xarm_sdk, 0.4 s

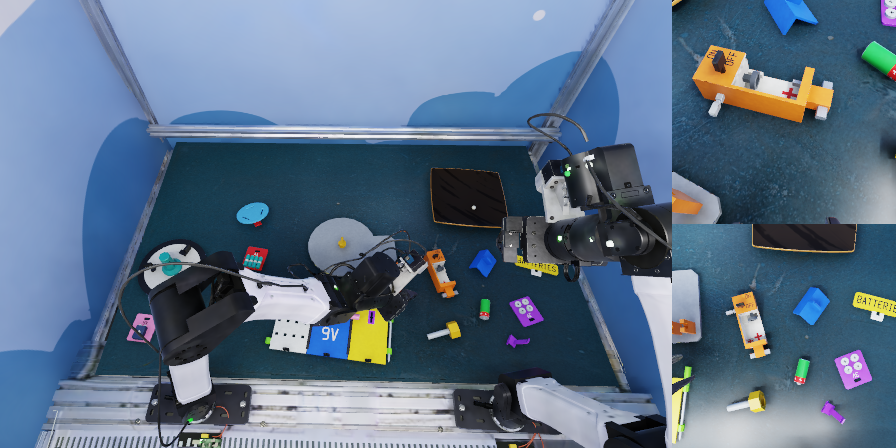R 201 -279 332, 49 0 -87, -1 -100 -1, 93. L 231 -117 87, 39 -69 -61, -86 -51 3, 32. Camera -123 27 847, 57 2 -82, 2 -100 0
right.set_servo_cartesian([201.2, -279.0, 332.4, -179.6, -29.6, -0.5])
right.set_gripper_position(845)
left.set_servo_cartesian([230.9, -117.2, 86.7, 177.2, -52.6, -57.2])
left.set_gripper_position(289)

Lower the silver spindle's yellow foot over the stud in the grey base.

right.set_servo_cartesian([201.2, -279.0, 332.5, -179.6, -29.6, -0.5])
left.set_servo_cartesian([186.4, -142.5, 63.2, 178.9, -58.6, -67.7])
left.set_gripper_position(288)
